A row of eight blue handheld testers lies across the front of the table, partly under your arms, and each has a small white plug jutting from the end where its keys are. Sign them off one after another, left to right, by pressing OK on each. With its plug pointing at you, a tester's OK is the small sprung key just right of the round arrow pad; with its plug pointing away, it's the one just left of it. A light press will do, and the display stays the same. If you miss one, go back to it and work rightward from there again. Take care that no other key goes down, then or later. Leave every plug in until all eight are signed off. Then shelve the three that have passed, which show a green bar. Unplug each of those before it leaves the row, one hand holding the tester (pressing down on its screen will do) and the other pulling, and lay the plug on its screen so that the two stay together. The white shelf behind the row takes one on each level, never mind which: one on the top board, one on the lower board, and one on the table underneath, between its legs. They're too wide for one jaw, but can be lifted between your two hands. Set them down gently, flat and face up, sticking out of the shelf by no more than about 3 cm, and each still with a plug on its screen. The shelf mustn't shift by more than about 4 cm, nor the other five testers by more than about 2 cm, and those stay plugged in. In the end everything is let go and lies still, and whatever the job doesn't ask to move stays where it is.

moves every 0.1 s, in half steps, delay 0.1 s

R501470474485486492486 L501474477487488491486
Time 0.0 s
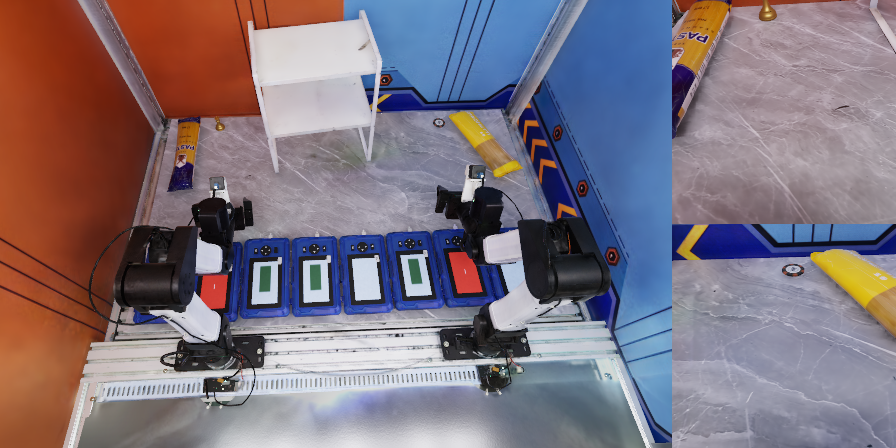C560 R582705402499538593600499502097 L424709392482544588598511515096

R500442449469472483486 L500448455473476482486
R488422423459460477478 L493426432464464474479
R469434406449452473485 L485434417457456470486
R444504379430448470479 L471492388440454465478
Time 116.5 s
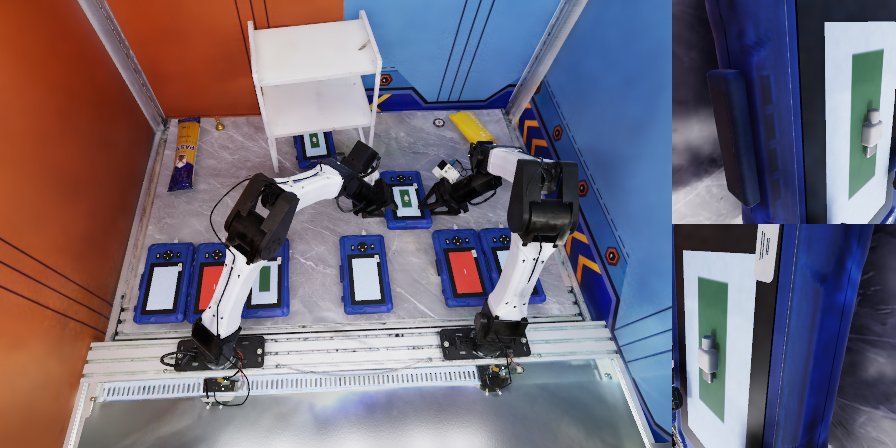C560 R559713391430571496571570504041 L536715390567574499574433508041

R478458480482498511500 L532444488499512480500
R477470477482498511500 L532456485499514480500
R479478481486498509500 L530464487502512480500
R481482486489498509500 L529470491503512481500
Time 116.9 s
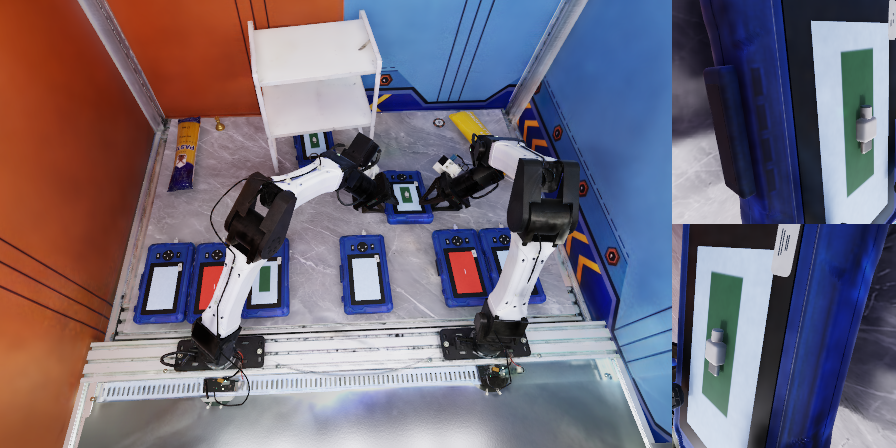C560 R558712390430571493571570501041 L535713389567574497574434509041

R484484488491498508500 L529474494503510481500
R484488488491498508500 L528478493502510483500
R485490490492498506500 L525482493503510484500
R487490491493498505500 L524484494503508484500
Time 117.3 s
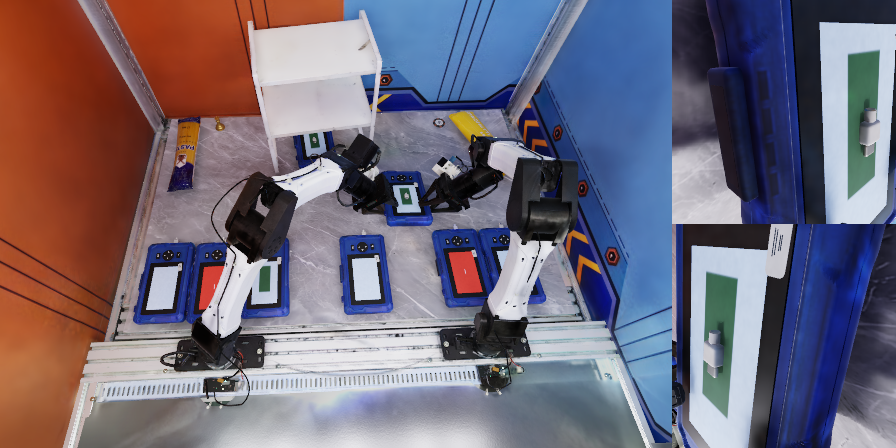C560 R558713389430571492571570500041 L535714389567574496574434510041

R487488491493498505500 L524482494503508484500
R487488491495498506500 L524480494503508484500
R487488491495500506500 L524480494503508484500
R487486491495500506500 L524478494503508484500
R487486491495500506500 L524478494503508484500
R487486491495498506500 L524478494503508484500
R488486492495498506500 L524478494503508484500
R488486492495498506500 L524478494505508486500
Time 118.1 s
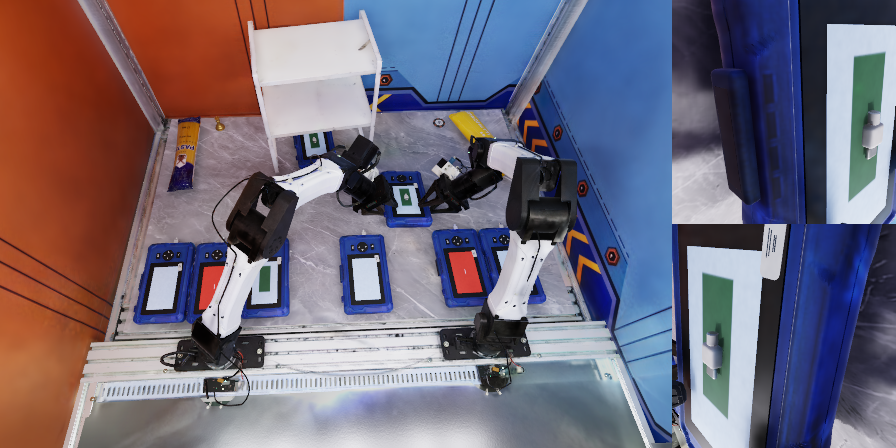C560 R558713389430571491571570499041 L535715388567574495574434510041

R488486492496498504500 L524476497505508486500
R488486492496498504500 L524476497505508486500
R488486492496498504500 L524476497505508486500
R488486492496498504500 L524476497505508486500
R488486492496498504500 L524476497505508486500
R488486492496498504500 L524476497505508486500
R485474492496498507500 L530462497507508483500
R485462492496498510500 L535446496507510480500
R495462490495498509500 L545446494507510480500
R505464491496498510500 L556446494509508481500
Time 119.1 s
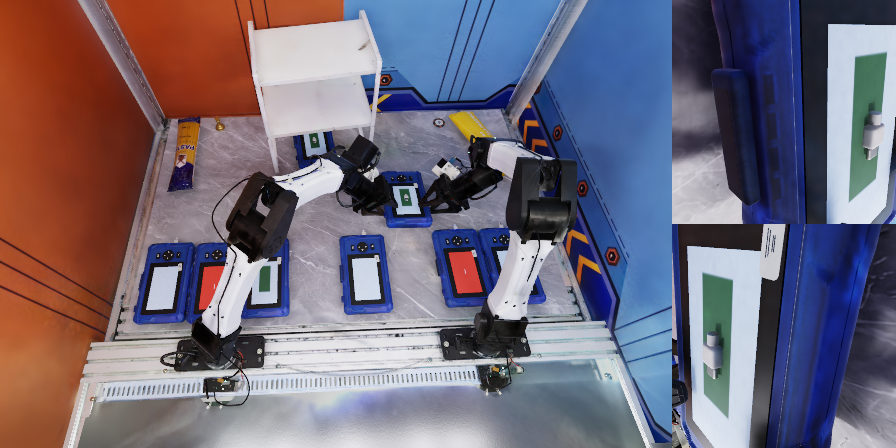C560 R558713389430571491571570499041 L535715388567574495574434510041

R526470488498498509500 L576446493509508481500
R544474486498498509500 L594448490510508480500
R551478484496498507500 L603450489512506481500
R550482483496496507500 L600452487512504484500
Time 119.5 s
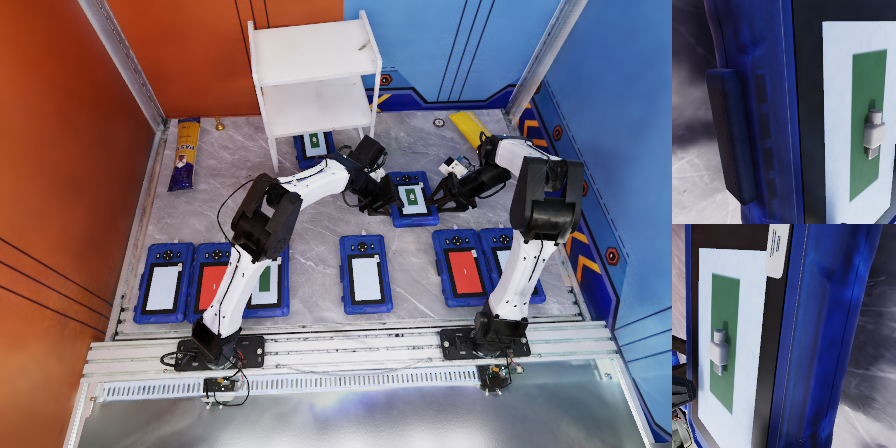C560 R565711389429570492571571499041 L542714387568573494573433511041

R533484484495494506500 L586454493512504484500
R522484485495494506500 L573452496512504484500
R506484487495496506500 L558452498512506484500
R498484485493496507500 L549450498515506484500
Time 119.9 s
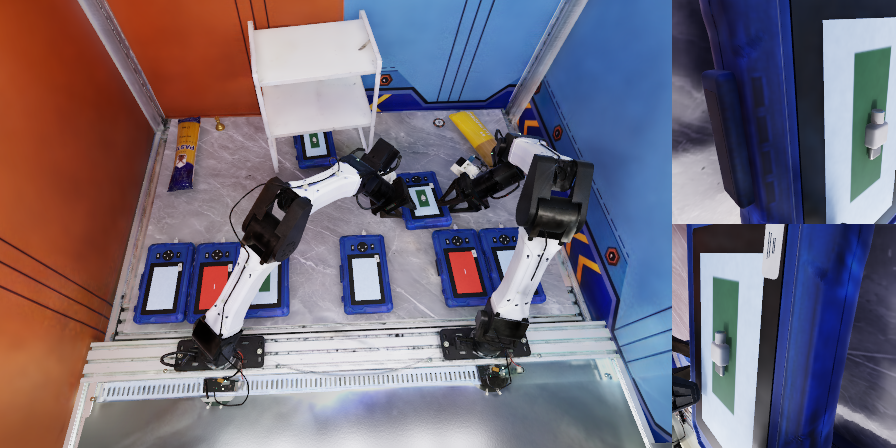C560 R571711388430571491571570501041 L548715386568573494573433513041

R493488483493498507500 L545454497515506484500
R495490482492498509500 L544456496516506485500
R494500479493500507500 L544468493519506485500
R496510478496500507500 L543478490519506485500
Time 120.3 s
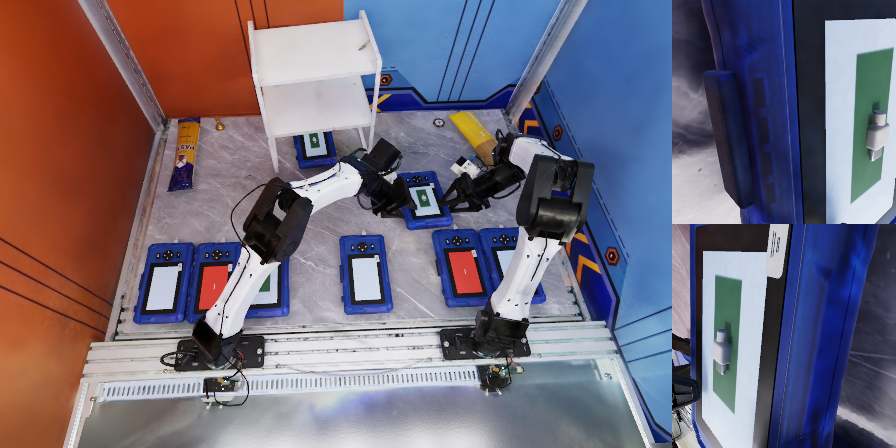C560 R571711388430571491571570502041 L548715386568573494573433513041

R497520473498500506500 L538490488520506486500
R501522477500500506500 L536490489522506487500
R502514486 L535480496520504486500
R504506490503500503500 L534468501520504486500
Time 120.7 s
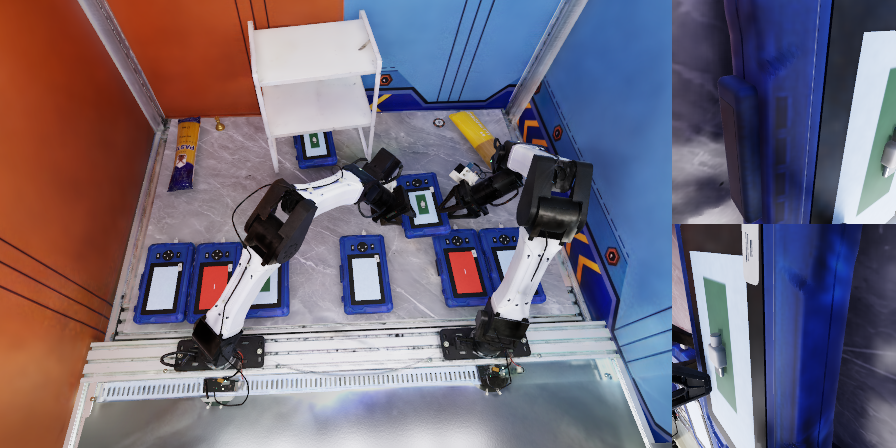C560 R570715386429569491570572501041 L548721384567574495574434512041

R508512491504500498500 L527474503518502489500
R514516493505498494500 L520482504515500495500
R518516500502498494500 L505482510514500496500
R525514508502498491500 L491482516513500498500
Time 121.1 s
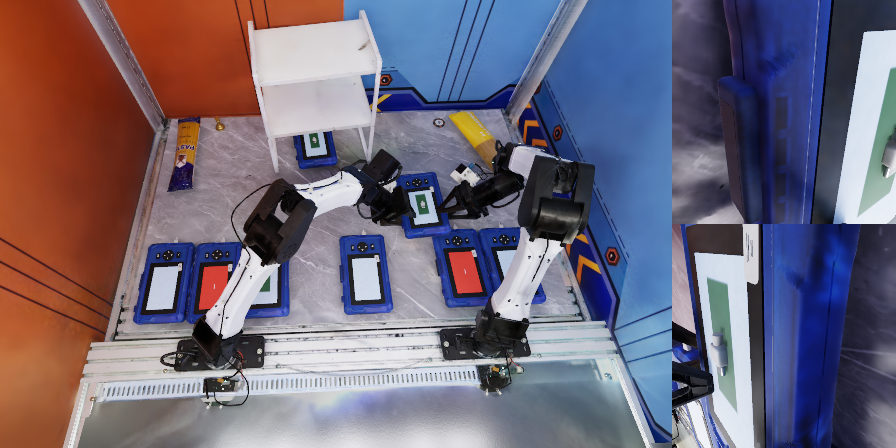C560 R570715386428569493569572502041 L548721384568574495574433511041

R530506508502498491500 L484476515513500498500
R537496509501498493500 L480468514513500498500
R540476506502498491500 L475446513511500499500
R544456504502500491500 L471424512510498501500
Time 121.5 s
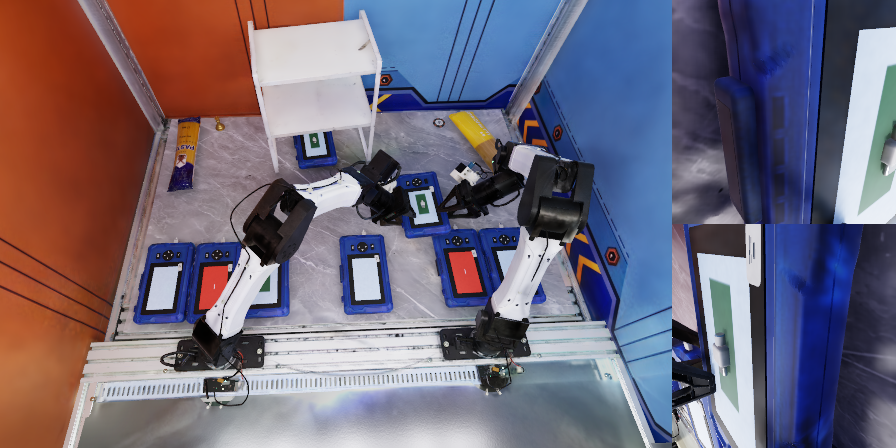C560 R571714386428569492569573503041 L548721384569572496572432509041

R543464500501500490500 L472428510509498502500
R538474496501500490500 L472440510506496502500
R535486494499500489500 L472458510504496504500
R537492495501500487500 L471472512503494508500
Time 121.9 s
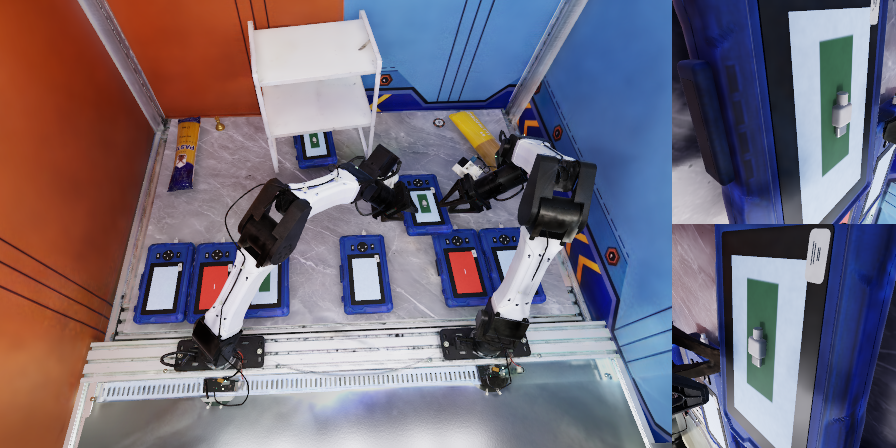C560 R571710387427567491567574503041 L548714384571570497570429506041

R540494498503500487500 L472476510503494508500
R540494500505500486500 L471476509503494508500
R537496501503500487500 L475478507503496508500
R528498498503500487500 L476488509502494507500
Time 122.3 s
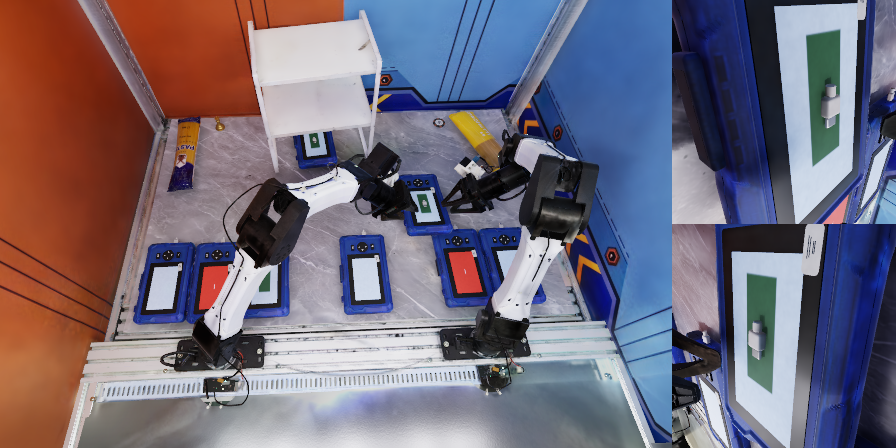C560 R573709387427568492568573502041 L548711384571570497570429505041

R517500496502498489500 L482504508499496507500
R508502497501498493500 L488514505499496507500
R505504497 L492516501498498506500
R501506499 L499512499
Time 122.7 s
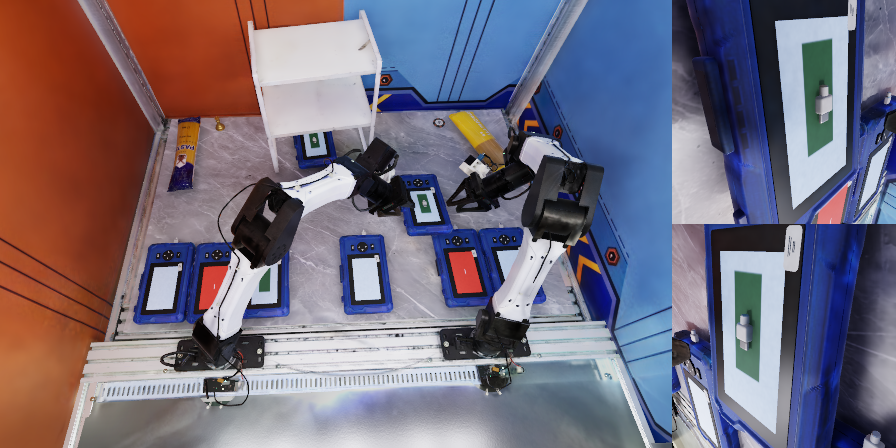C560 R576709387431572493571570504041 L545710385569572499572431506041

R499504499 L501508499
L503508500
L503506500
L503506500
L503506500
L503506500
L503506500
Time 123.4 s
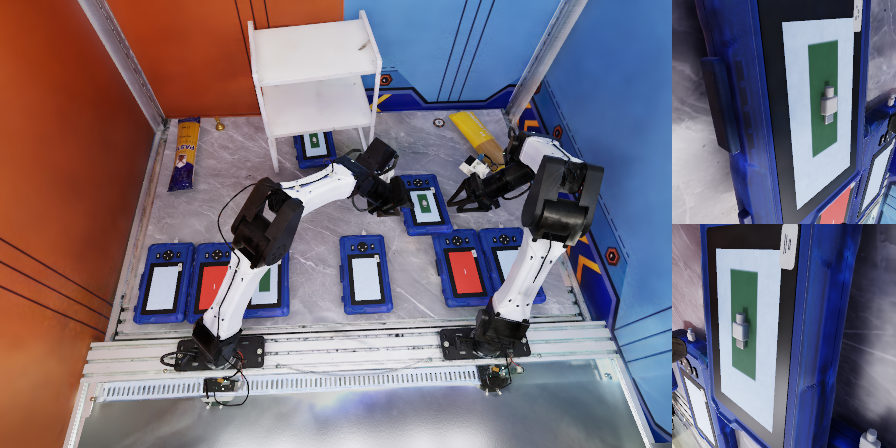C560 R576709387431572493572570504041 L545710385569573500572431506041

L501508499
L501508499
L501510499
L501508499
L501508499
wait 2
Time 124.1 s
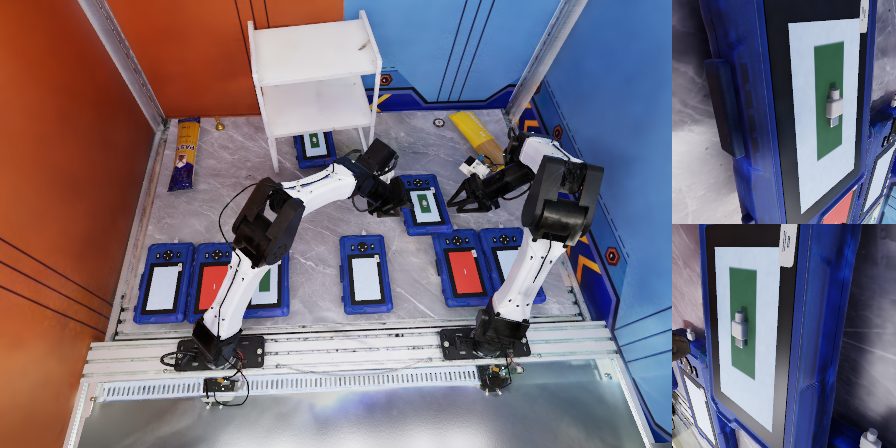C560 R576709387431572492572570504041 L545711385568573499573432506041

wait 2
R508488499499500492500 L501494493512508508500
R517474499499500483500 L499490489524514516500
R525462498501500474500 L498488487534520525500
R531448498504500469500 L496486480540524530500
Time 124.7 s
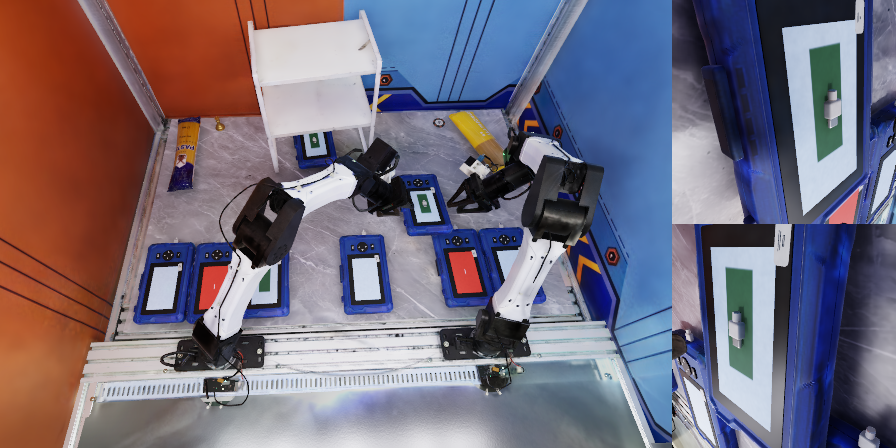C560 R577709387433574492574567502041 L545711385565576502576435498041

R534438498505500464500 L493484481543524533500
R535438496503498463500 L486482482542524534500
R535444494501498463500 L484476485545524534500
R533448489498498463500 L484466488546524533500
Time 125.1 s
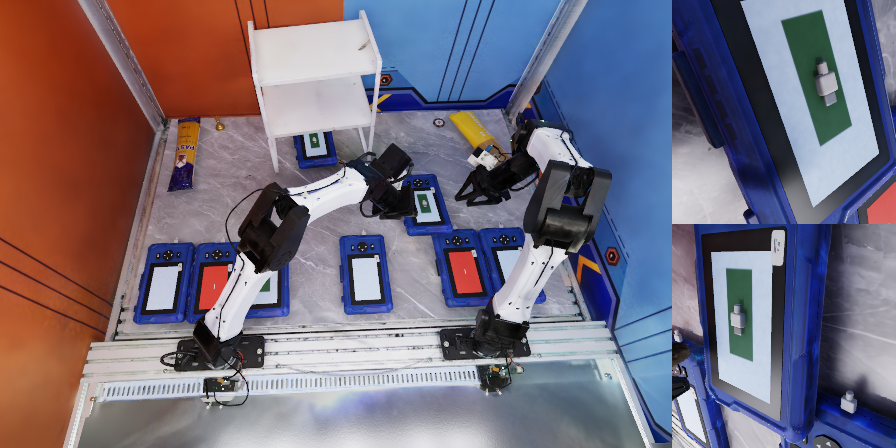C560 R581701388444583495583556504041 L546711382554584508583449476041

R525460487498498472500 L484464488547524534500
R518470489499498480500 L485458487549524532500
R511480491499498486500 L485450490550524531500
R510484495502498489500 L485446490551524529500
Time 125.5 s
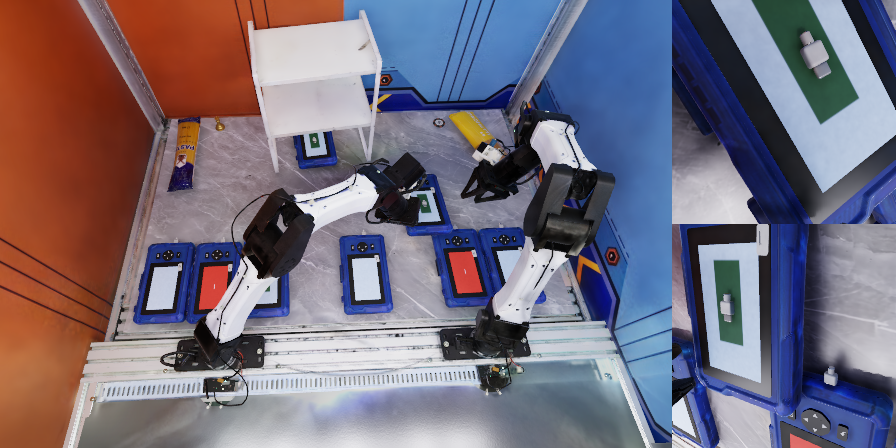C560 R583698386451587493587550503041 L547711378542589517584469456041

R507484498504498490500 L484446491550522528504
R506482500504498490500 L483452493551522529500
R504484501504498493500 L480460490549522532505
R504488501 L480466490549522532500
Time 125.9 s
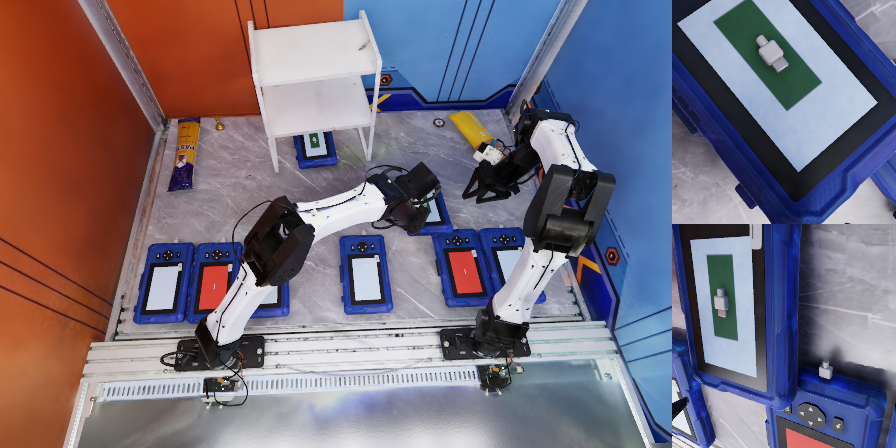C560 R584697386454588493588546504041 L548707376534589531579491440045

R503494500 L481466491549522532500
L481464491550522531500
L485458492551522529500
L488456495553522528500
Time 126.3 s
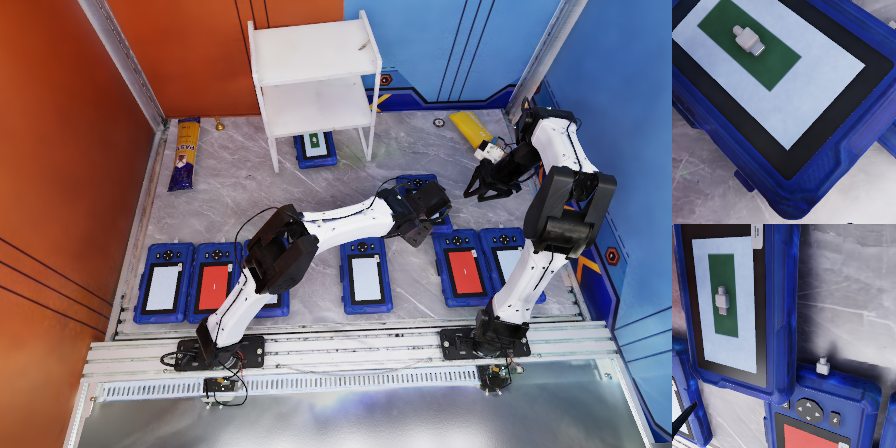C560 R584696386455589493589545504041 L548708372525587544569516430047

L490456496551522527500
L490458496553520525500
L489460498553520525506
L490462499553520525506
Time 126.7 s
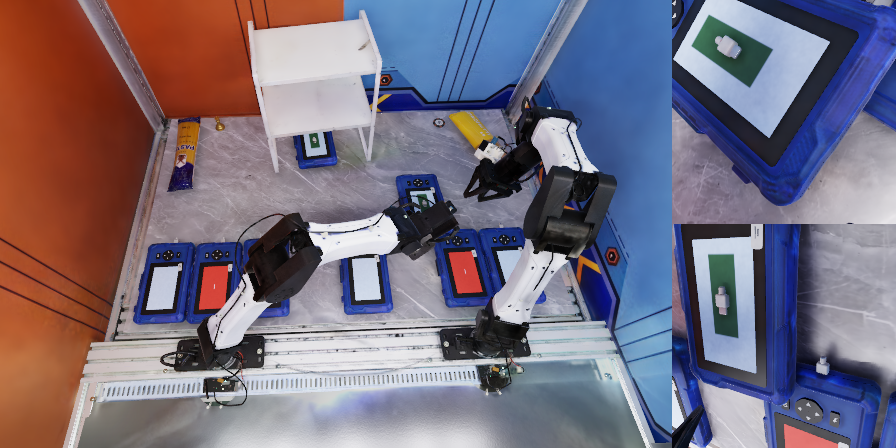C560 R584696386455589494589545504041 L549708369520580557554540426049

L493462505554520524500
L493464507554520524500
L494466510554520524500
L494464513552522522500
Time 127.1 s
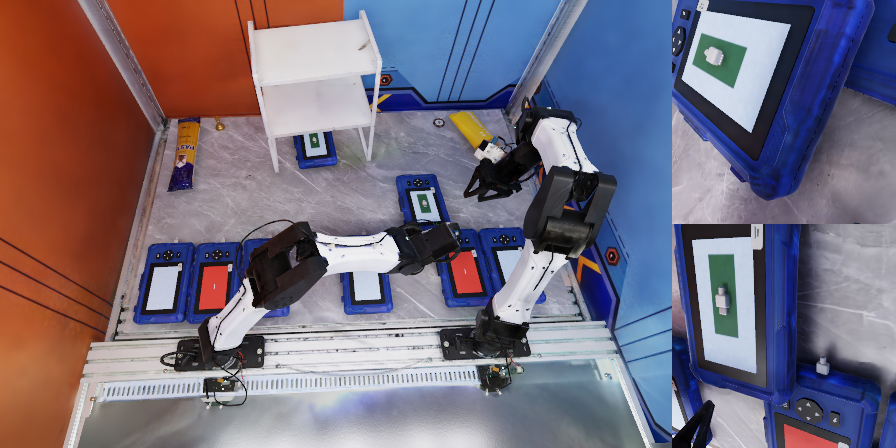C560 R584696386455589494589545504041 L549710367518570570536561430052

L497464516554522521500
L497464516554522521500
L501462514554522518500
L504462514554522518500
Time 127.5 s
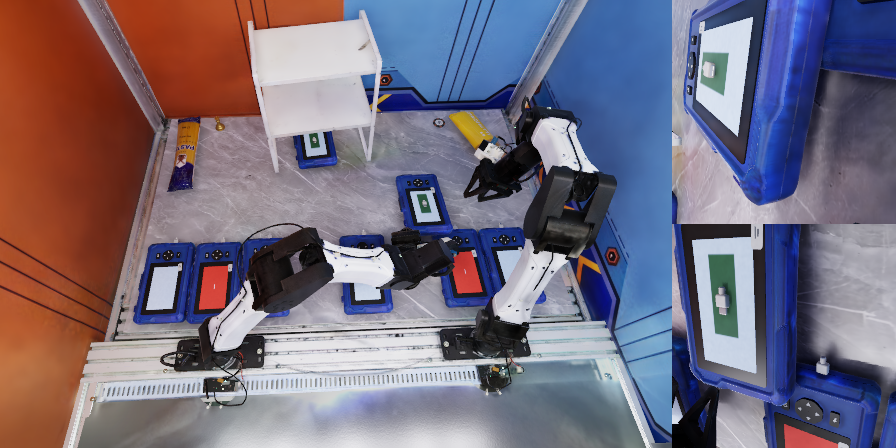C560 R584696386455589494589545504041 L548713367520557580516579440052

L505466512548518516500
L504472511542514513500
L502482510530506505500
L496498507520502504500
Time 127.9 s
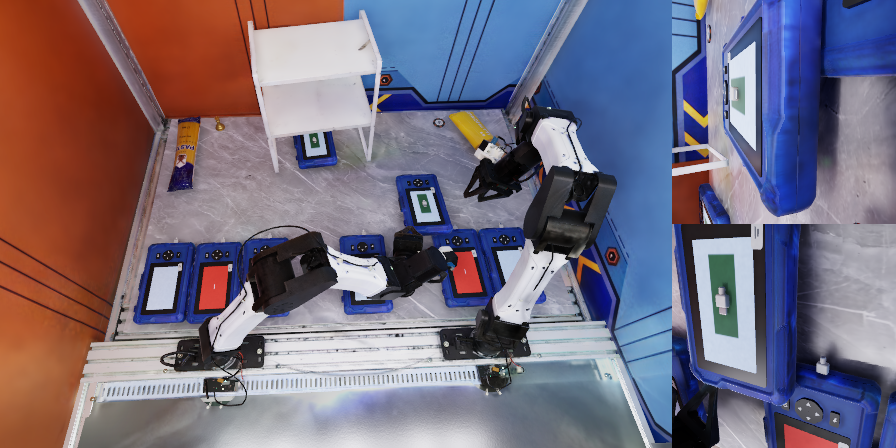C560 R584696386455589494589545504041 L550711368525543587503589454052

L493504505511498502500
L490502502507496501500
L489498501506496500500
L487498499506494500500
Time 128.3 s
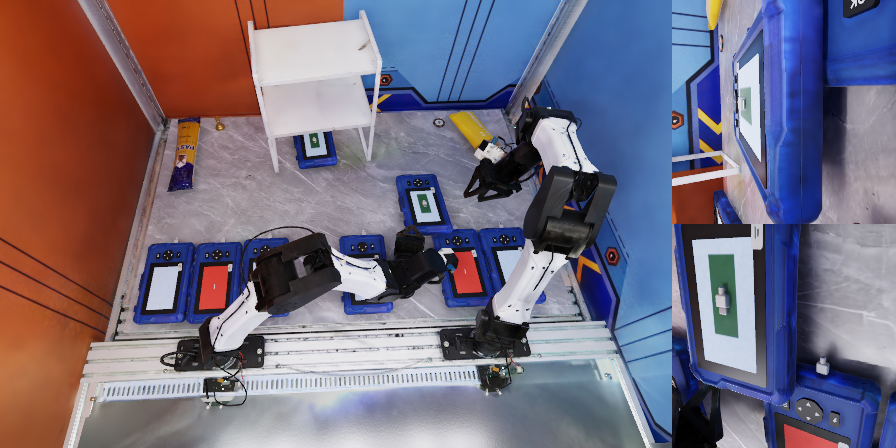C560 R584696386455589494589545504041 L551711368526541587502590457052

L486500501506494500500
L484502500504494501500
L489502498
L494500498
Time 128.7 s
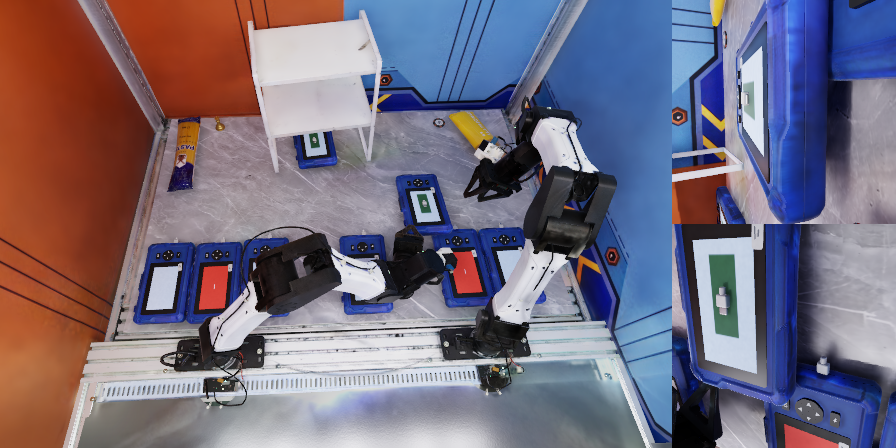C560 R584696386455589494589545504041 L550711368525540588502591459052

hold
hold
hold
hold
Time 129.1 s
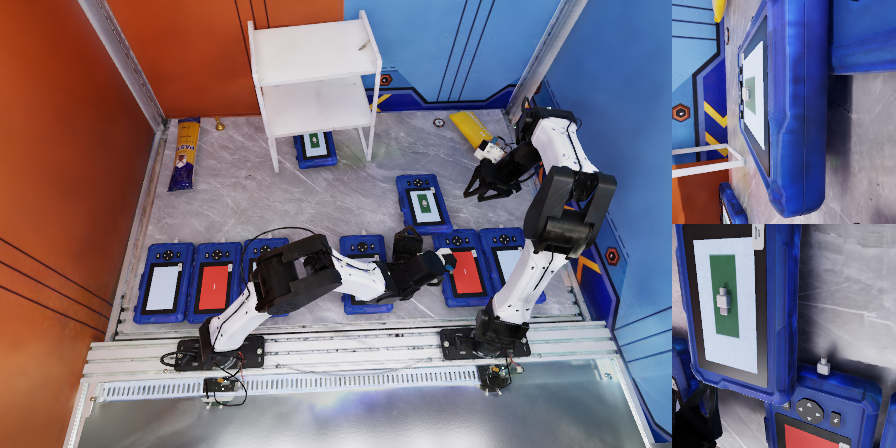C560 R584696386455589494589546504041 L549711368524539589502591460052

L504512520503502500500
L507524541508502499500
L512532553510504506500
L515530561512506511500
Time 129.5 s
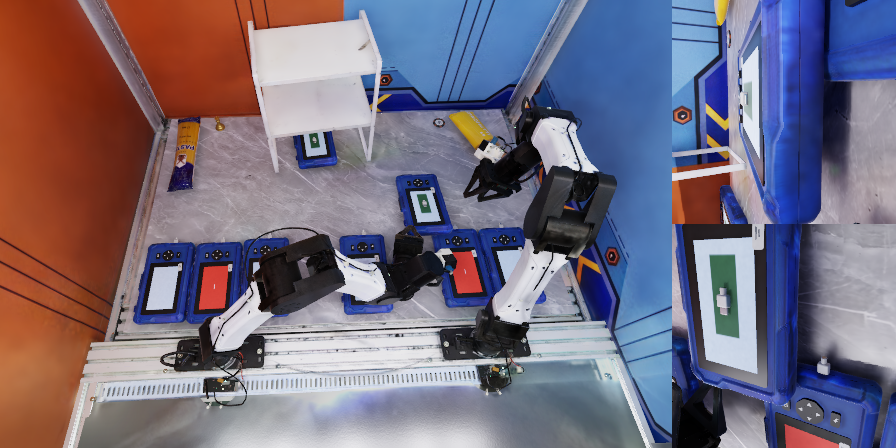C560 R584696386455589494589546504041 L550715370524537590501592462052

L520506555512508511500
L527486545513508506500
L520484529512508505500
L518478519513506501500
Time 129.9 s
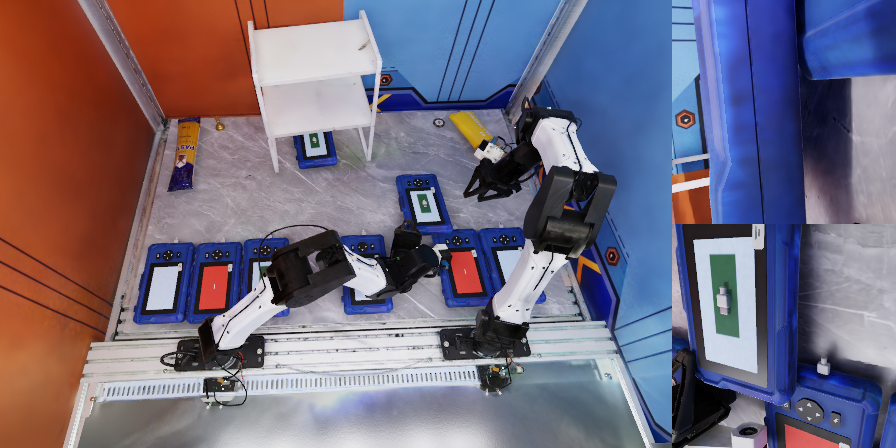C560 R584696386455589494589546504041 L551718377523533592495594467052

L514472515512504495488
L511468515512502492488
L507470517511500491482
L502474515511500491489
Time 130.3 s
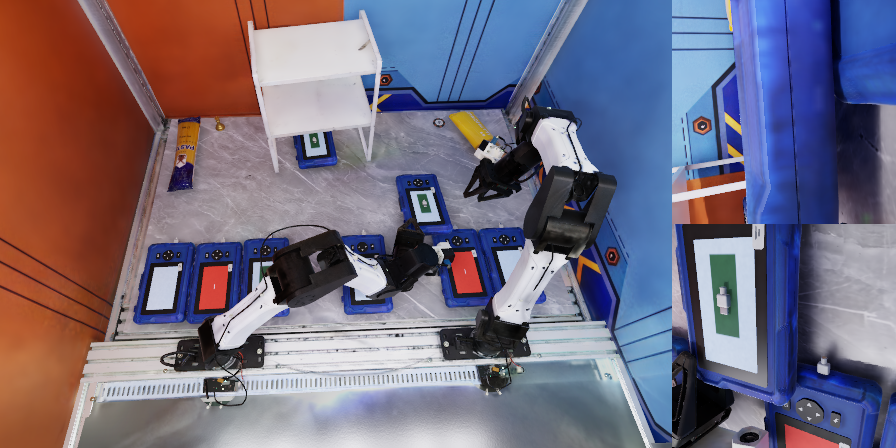C560 R584696386455589494589546504041 L552715377525528593496596472039

L501480514509500492464
L502474515508498491469
L504478514505500494472
L501490511501500499473
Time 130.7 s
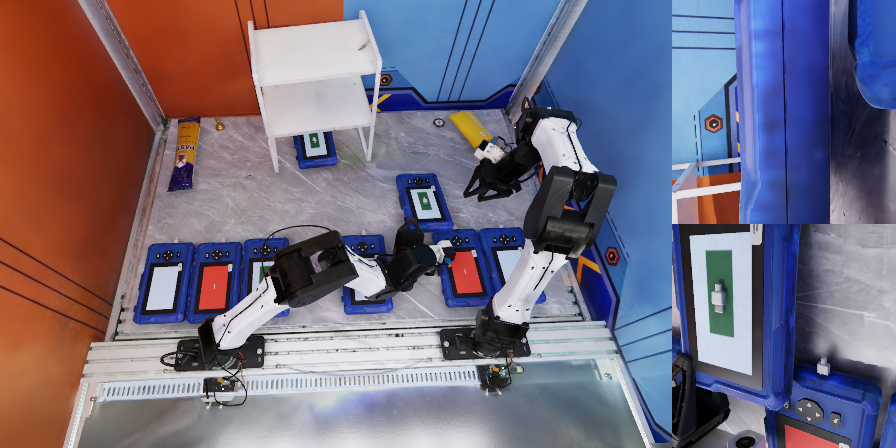C560 R584696386455589494589546504041 L552713378525524594499597476027

L501492511500500500473
L501494511500500500473
L501488508508500499490
L500480506517500499490
L500462503531500498490
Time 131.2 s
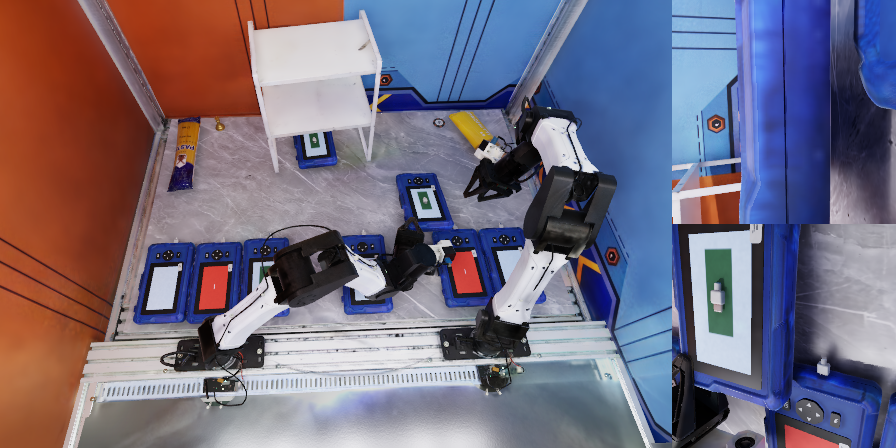C560 R584696386455589494589546504041 L553713378526522594497597478027

L500444497545500497490
L501432496544498493490
L502424494542496489490
L501428496530496487490
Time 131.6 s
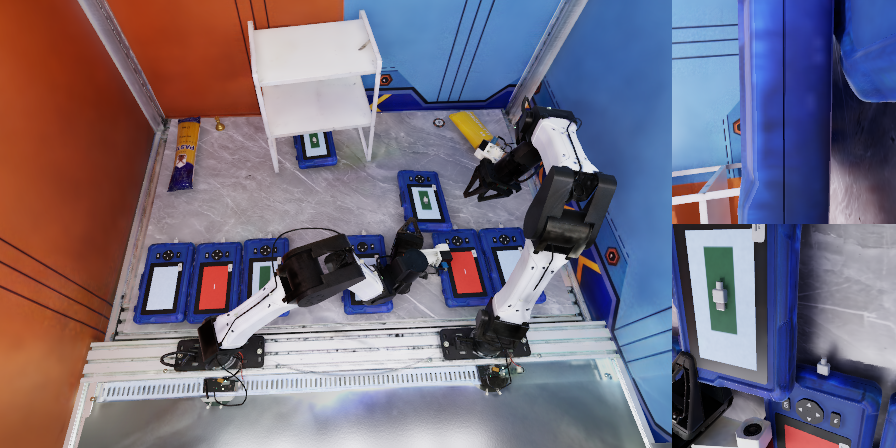C560 R584696386455589494589546504041 L552713378527510596490599492026

L498432496522496482490
L500436497516496479490
L501440496513496477490
L503440497511496475490
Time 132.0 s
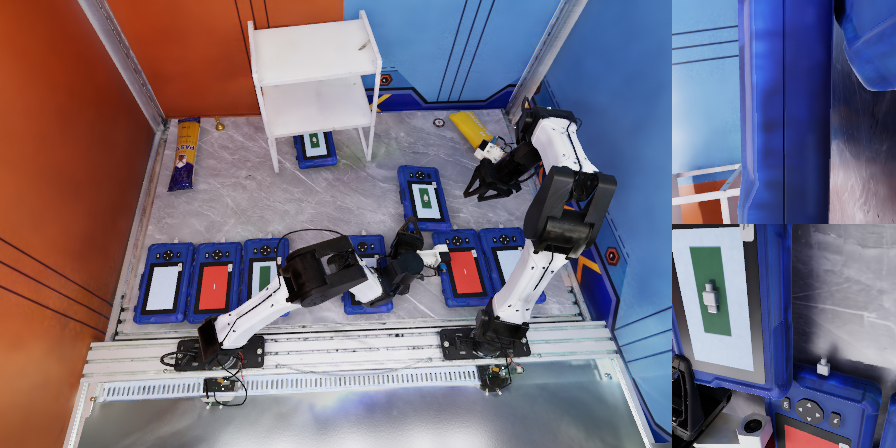C560 R584696386455589494589546504041 L552712378526506596486599497026

L504442496511498475490
L504444496510498474490
L507446495510500474490
L507452495508502475490
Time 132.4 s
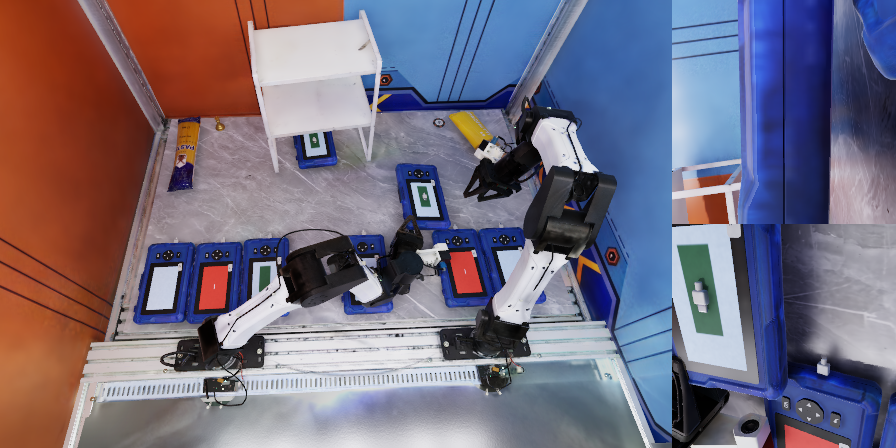C560 R584696386455589494589546504041 L551710378524504597489599499026

L508458497507502480490
L507466498505502486490
L506476500504502490490
L504482501501502493490
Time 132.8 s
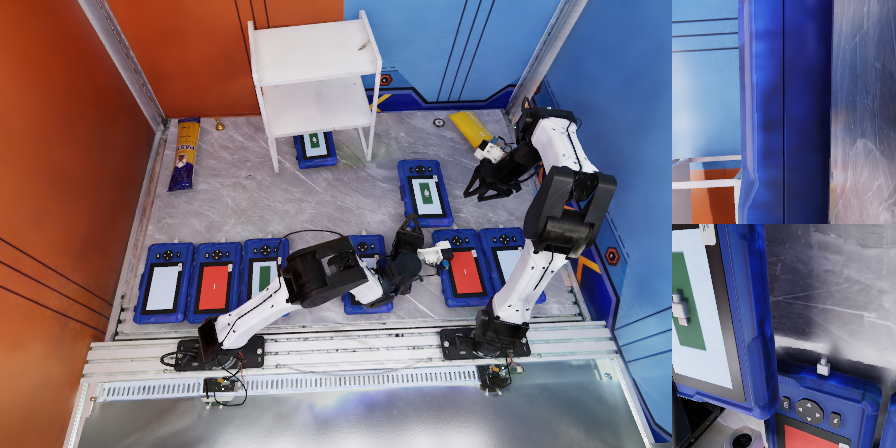C560 R584696386455589494589546504041 L552707378524500597496600502026

L504486501
L504488501
L504490501
L504490501
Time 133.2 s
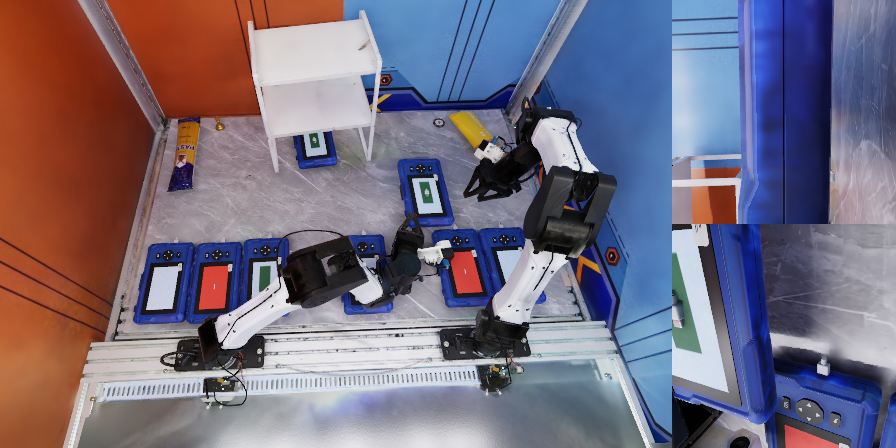C560 R584696386455589494589546504041 L552706378524499597497600502026

L504490501
L503490503
L503490503
L503492500
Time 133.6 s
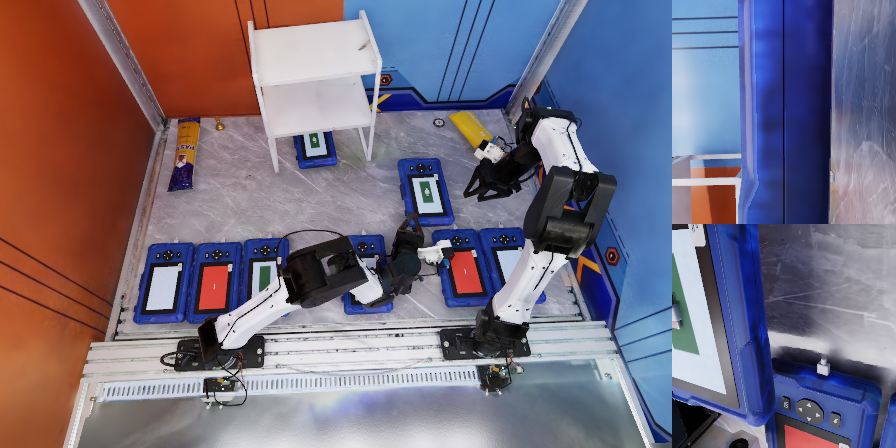C560 R584696386455589494589546504041 L552705378524499597498600502026

L503498500
hold
L501506501
L501506501
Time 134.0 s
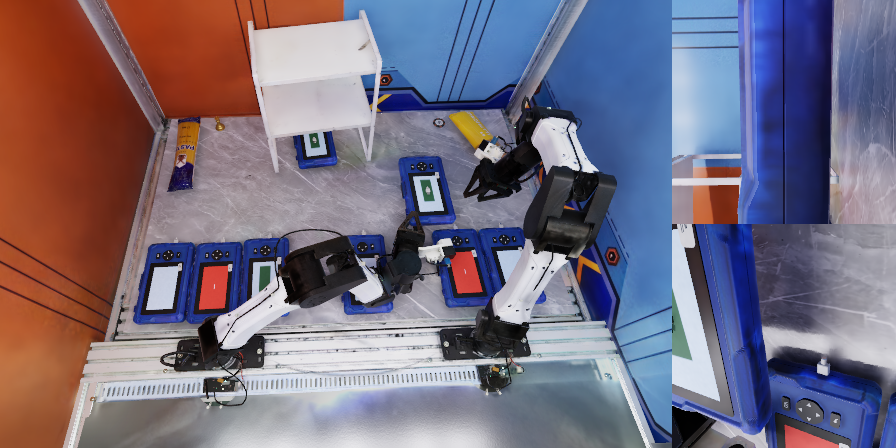C560 R584696386455589494589546504041 L552704378525499597498600502026

L500504500
hold
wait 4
R511502478509500490500 L494498500
R523504456519502479500 L487494499499498501490
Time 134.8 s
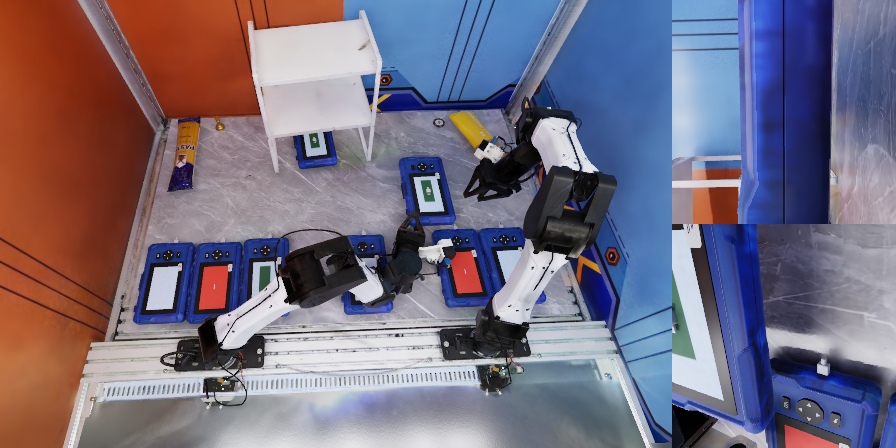C560 R584697386455589494589545504041 L552705378525499597498600502026

R531504434527504470500 L470472495
R541494435535506464500 L453450490
R538494467529506470500 L457454491
R535502478525504472500 L454446491
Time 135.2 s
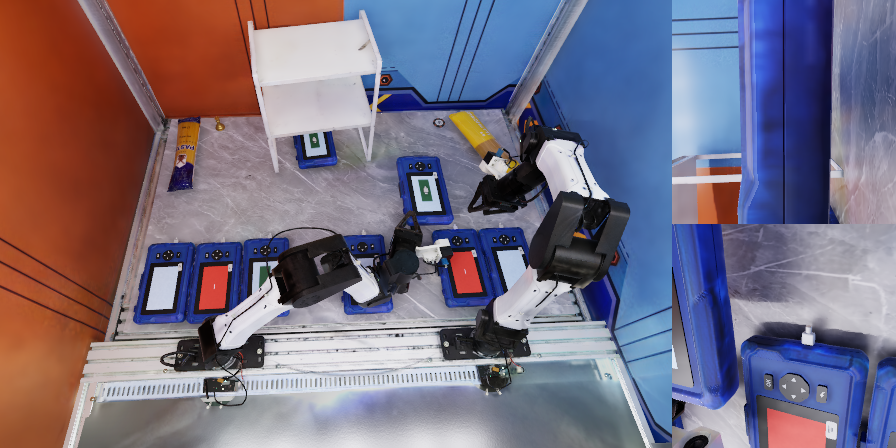C560 R587696374466594506594534508041 L548699376525499597497600501026

R533510478521504473500 L447450493499496499490
R535512464521506473500 L433454491497494503490
R530502473517506478500 L446468498497494503490
R536498468524506473500 L450468499499494504490
